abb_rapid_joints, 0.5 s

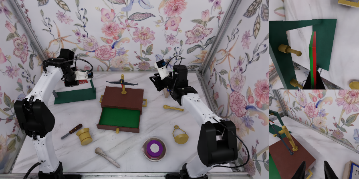R joints 8 90 68 -2 -27 -12, 457 -159 253, 74 57 -36, 61 -79 0, 32. L joints -4 116 116 -64 -6 77, 483 286 192, 43 8 -90, -88 -16 -44, 6. Camera -144 -53 865, 64 0 -77, -1 -100 0
T_ROB_R: MoveAbsJ [8.3,89.7,68.3,-2.5,-27.2,-11.9], vmax, fine, tool0;
T_ROB_R: g_MoveTo 32.1;
T_ROB_L: MoveAbsJ [-4.4,116.4,115.7,-64.2,-5.8,76.9], vmax, fine, tool0;
T_ROB_L: g_MoveTo 5.7;

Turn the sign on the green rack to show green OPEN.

T_ROB_R: g_MoveTo 32.2;
T_ROB_L: MoveAbsJ [-6.0,105.2,100.2,-60.4,-6.4,62.3], vmax, fine, tool0;
T_ROB_L: g_MoveTo 0.0;
